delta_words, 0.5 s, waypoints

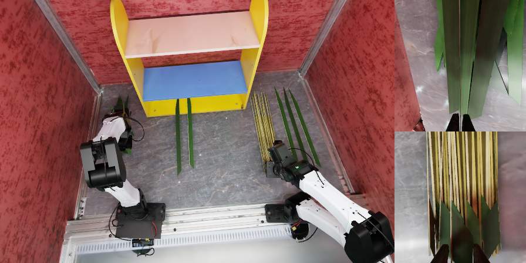R 305 925 325, 3 92 40, 100 -3 -1, 21. L -382 907 407, -43 90 -10, 89 44 11, 2. Camera 968, -2 88 48, 100 2 0

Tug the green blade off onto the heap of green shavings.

R left 8 up 7 away 9 tipaway 2 ccw 2 tipleft 2 close 21 L left 5 up 1 away 6 tipaway 2 cw 1 tipleft 2 close 2
